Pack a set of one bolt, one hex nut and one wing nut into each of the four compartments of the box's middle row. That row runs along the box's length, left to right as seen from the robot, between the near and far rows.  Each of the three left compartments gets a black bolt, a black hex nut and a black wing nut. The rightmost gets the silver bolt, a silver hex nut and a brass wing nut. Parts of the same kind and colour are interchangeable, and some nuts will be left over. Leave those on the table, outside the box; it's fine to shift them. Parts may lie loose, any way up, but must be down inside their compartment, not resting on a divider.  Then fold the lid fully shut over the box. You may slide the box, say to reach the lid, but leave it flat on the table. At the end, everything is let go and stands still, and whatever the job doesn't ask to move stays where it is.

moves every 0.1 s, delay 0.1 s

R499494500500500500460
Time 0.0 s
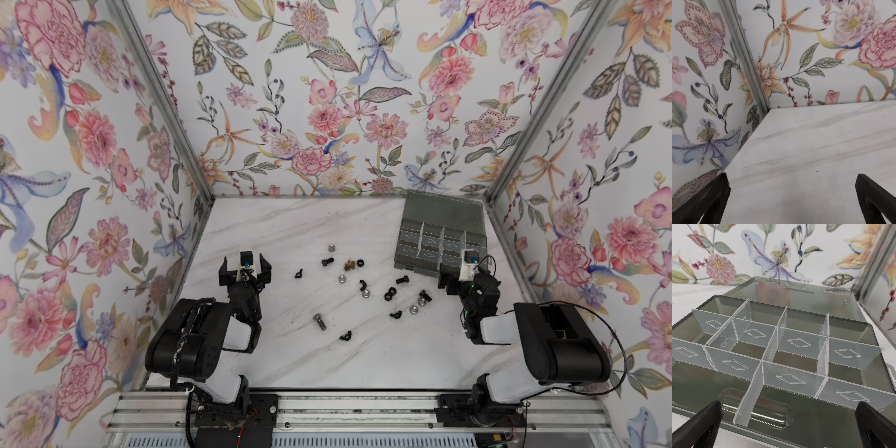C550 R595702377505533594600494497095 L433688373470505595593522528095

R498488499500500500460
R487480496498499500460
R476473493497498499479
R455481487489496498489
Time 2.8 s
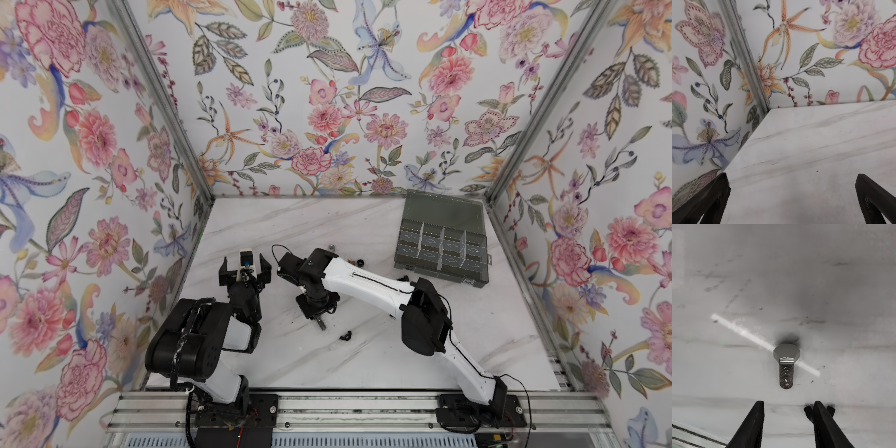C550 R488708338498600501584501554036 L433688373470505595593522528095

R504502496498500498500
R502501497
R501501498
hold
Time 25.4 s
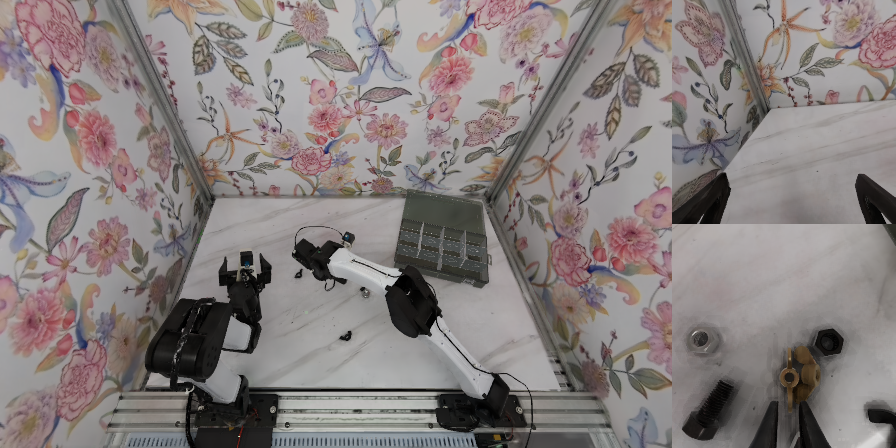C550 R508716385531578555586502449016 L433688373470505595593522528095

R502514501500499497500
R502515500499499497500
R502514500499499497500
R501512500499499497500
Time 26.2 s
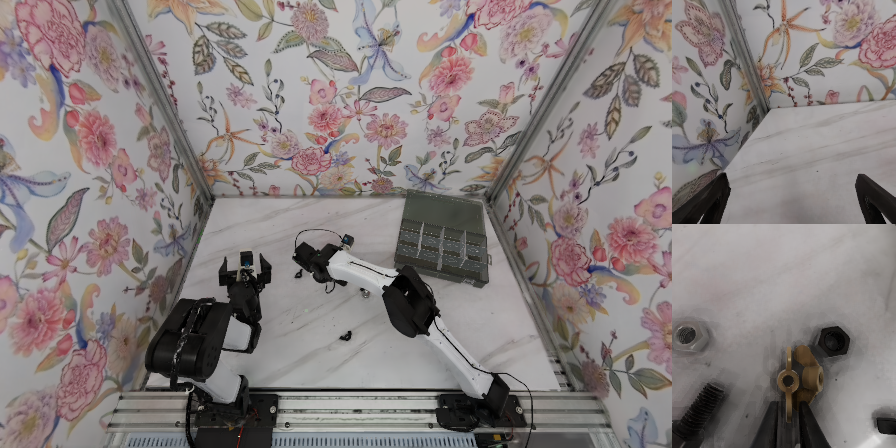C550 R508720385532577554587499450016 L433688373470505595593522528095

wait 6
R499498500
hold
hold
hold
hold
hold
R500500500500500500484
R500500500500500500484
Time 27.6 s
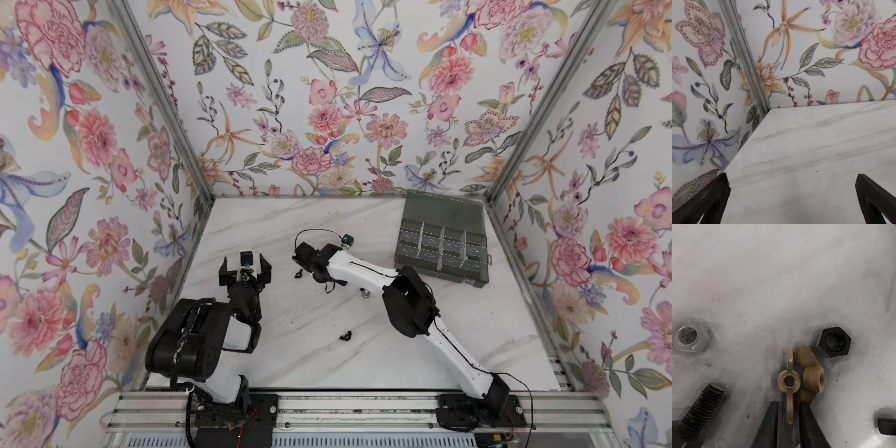C550 R508720385532577555587499450010 L433688373470505595593522528095

hold
hold
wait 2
R500494500
R500488500
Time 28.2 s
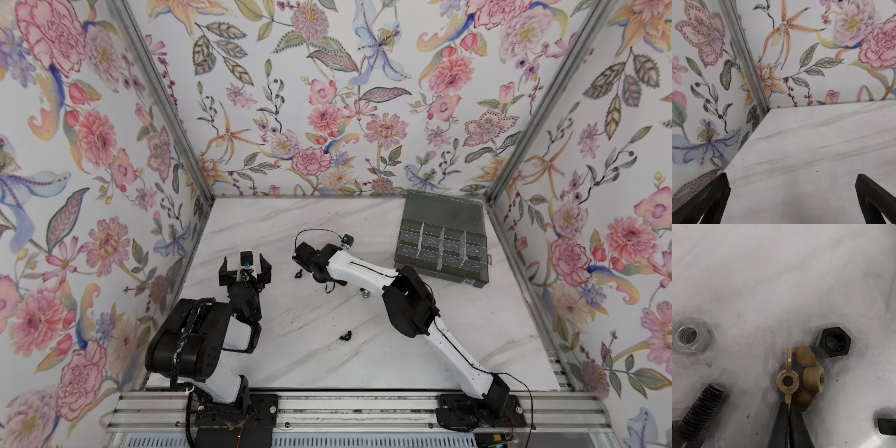C550 R508720385532577555587499450003 L433688373470505595593522528095

R503472500501501501498
R507460499501502502498
R523450500500508505498
R536439502500513509498
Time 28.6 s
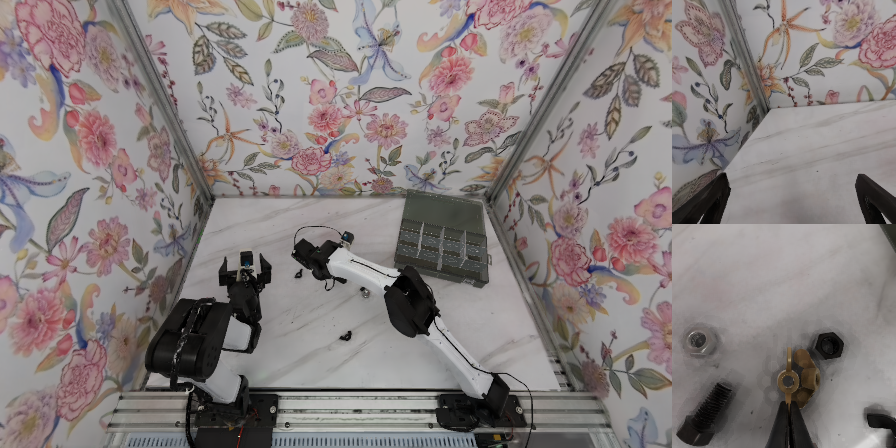C550 R509716385533577554586498449003 L433688373470505595593522528095

R556436504499521516498
R568442504498526520498
R577460501496529522498
R577477499495530523498
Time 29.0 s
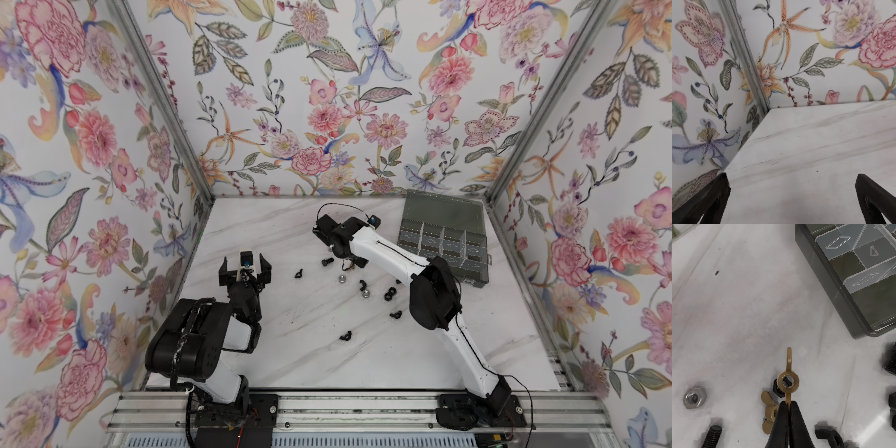C550 R528699389535581547573508432003 L433688373470505595593522528095

R574489496494529524498
R569490498496529525498
R565487501498529526498
R564484503500528526498
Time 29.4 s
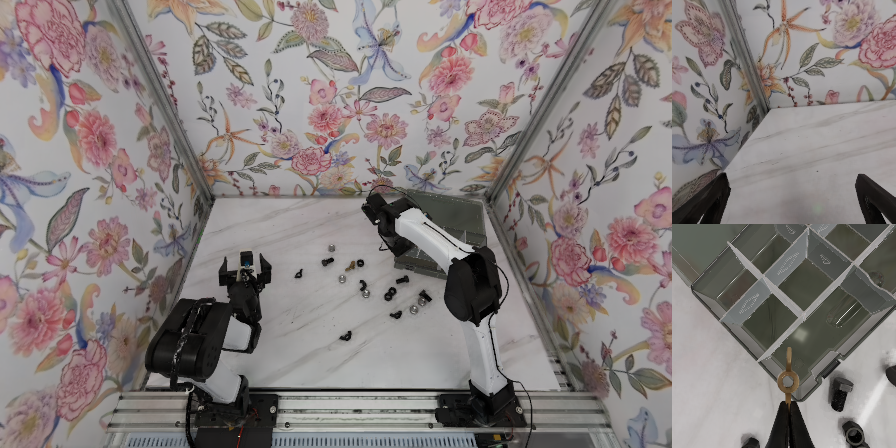C550 R558696390534589529544512411003 L433688373470505595593522528095

R564485502500528526498
R564486501500528526498
R563486501499527526498
R561485501499526525498
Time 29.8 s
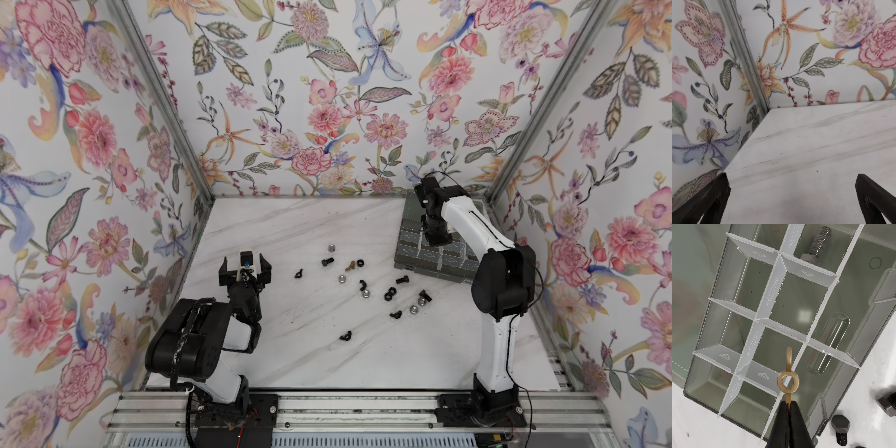C550 R585695392524595518508517402003 L433688373470505595593522528095

R557484504500523523498
R554493505499519521498
R540510502496512517498
R527520499496505513498
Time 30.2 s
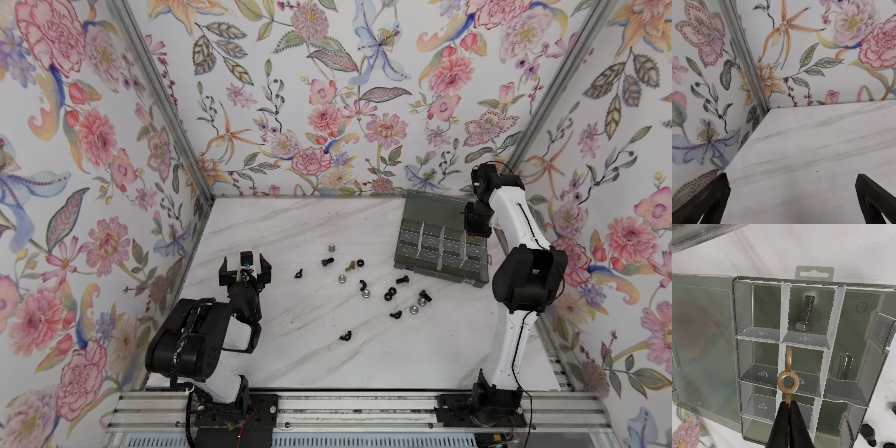C550 R611689395511598517477519405003 L433688373470505595593522528095

R507525497497500509498
R494527499499497507498
R489531502501496506498
R490531505503497505498
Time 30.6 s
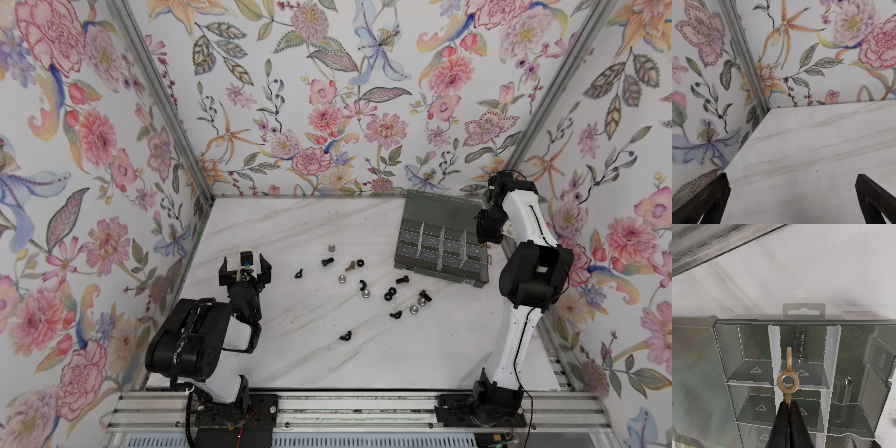C550 R618698393506599510470511405003 L433688373470505595593522528095

R490528507505497504498
R490525508506497503498
R490518508506497503498
R491511509507497503498
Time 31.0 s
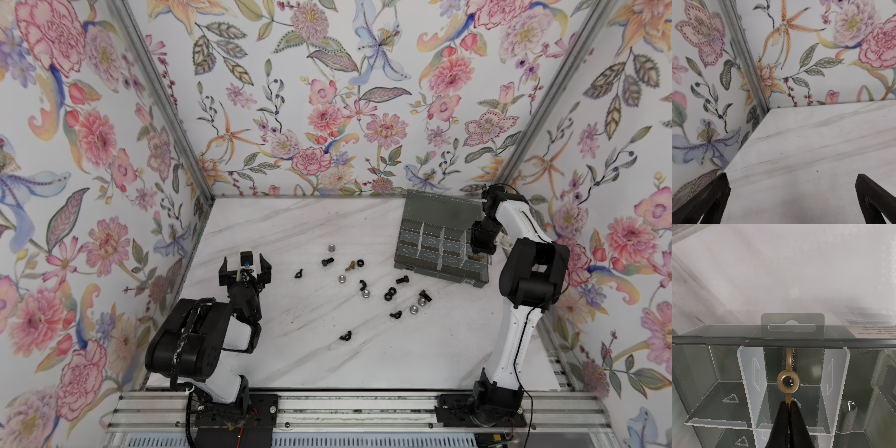C550 R618710392505600507471508405003 L433688373470505595593522528095

R491502509507498503498
R491498507505498503498
R491496504504498504498
R490496502503498504498
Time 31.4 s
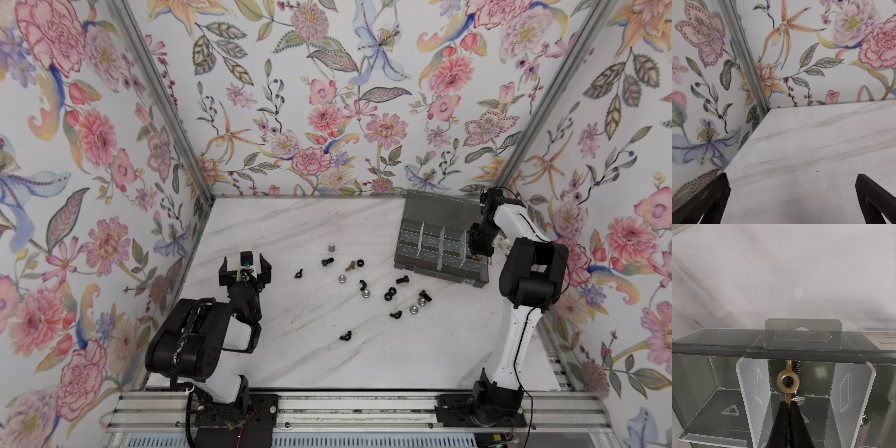C550 R618713393506599510471511405003 L433688373470505595593522528095

R490496502503498504498
R490496502503498504498
R491496501503498504498
R492496500502498503498
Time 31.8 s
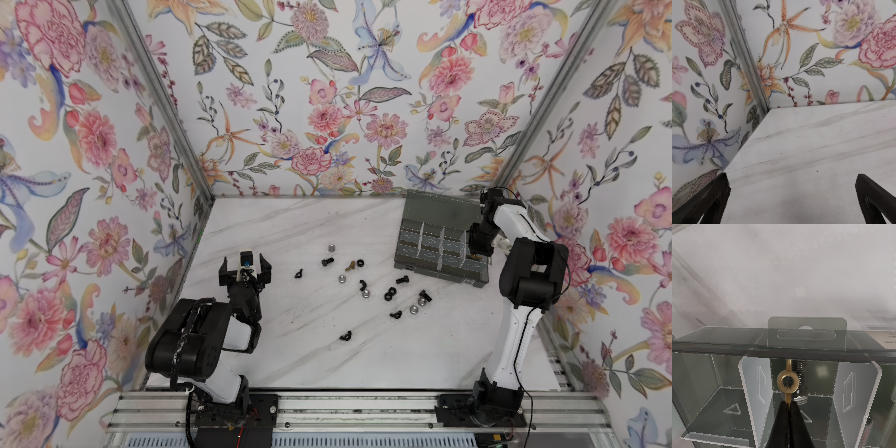C550 R618713394505599512471513405003 L433688373470505595593522528095

R493496500
R496497500
R498497500
R501497500
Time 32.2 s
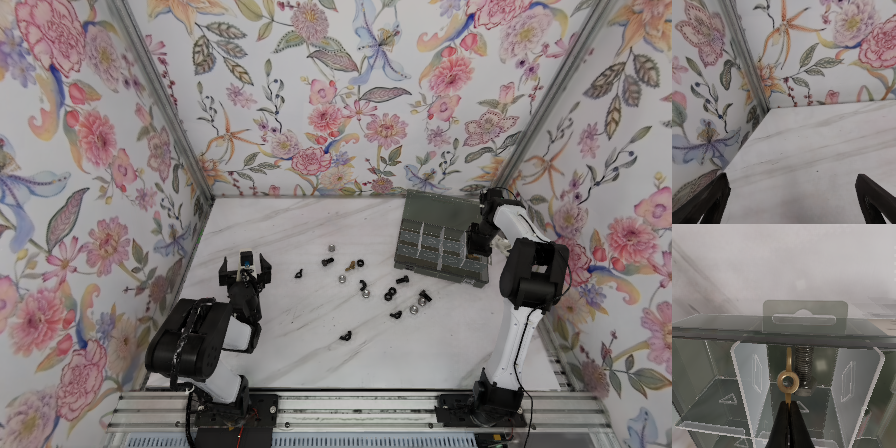C550 R615713394501599513472512405003 L433688373470505595593522528095

R502496500
R502497500
R502498500
R502500500
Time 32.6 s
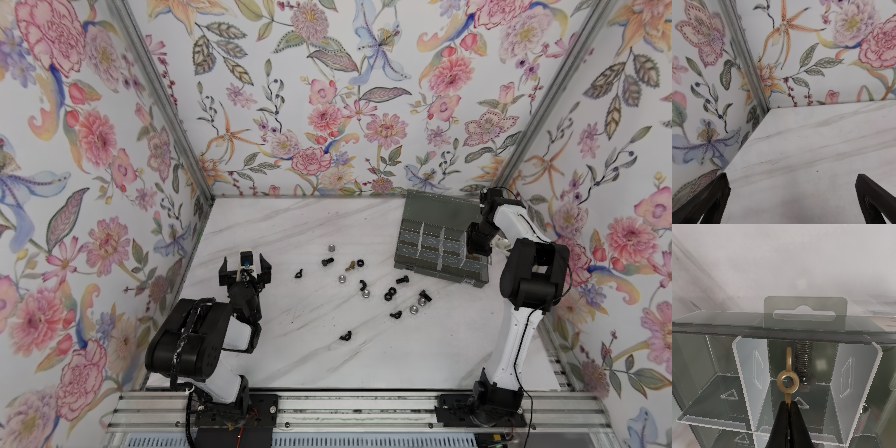C550 R615712394501599513472513405003 L433688373470505595593522528095

R502501500
hold
R502501500
hold
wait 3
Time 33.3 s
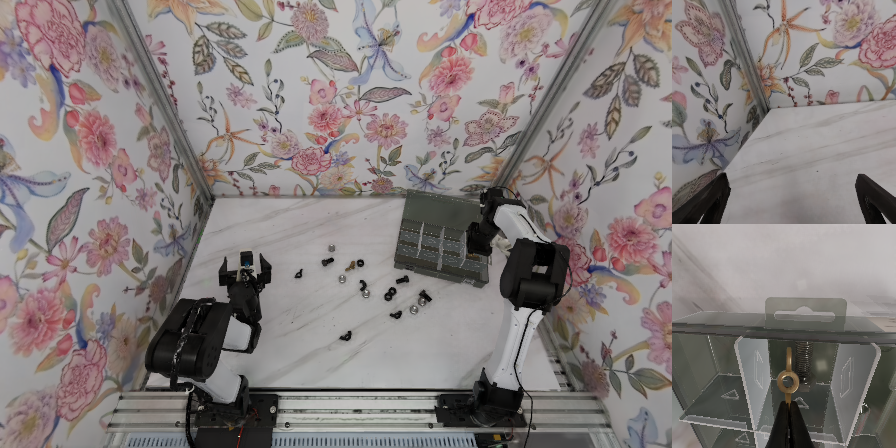C550 R615712394502599513472513405003 L433688373470505595593522528095

hold
hold
R500501500500500500514
R500500500500500500512
R500500500500500500509
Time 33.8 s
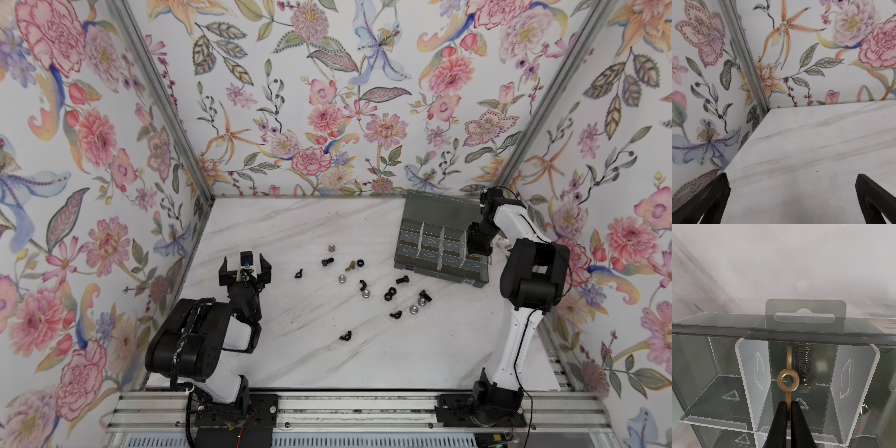C550 R616712394502599513472513405009 L433688373470505595593522528095

hold
hold
hold
R500495500
